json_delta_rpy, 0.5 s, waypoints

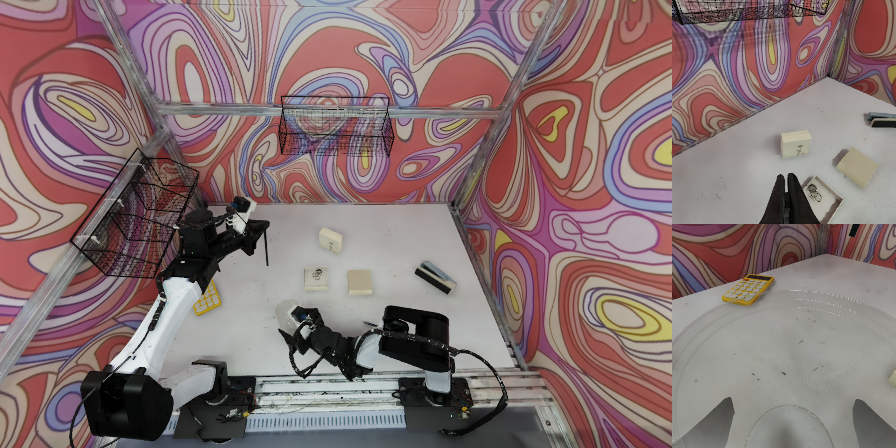R 174 112 76, 59 75 -29, 78 -62 -2, 84. L 355 182 319, 73 -63 -26, -65 -76 2, 5. Camera -142 -6 911, 65 -1 -76, 0 -100 2

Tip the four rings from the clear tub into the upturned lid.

{"right": {"position": {"x": 4.3, "y": 0.1, "z": -5.2}, "rotation": {"roll": 3.7, "pitch": -4.5, "yaw": -2.1}, "grip": 0.84}, "left": {"position": {"x": 0.1, "y": 0.0, "z": 0.2}, "rotation": {"roll": 0.0, "pitch": -0.1, "yaw": 0.0}, "grip": 0.02}}
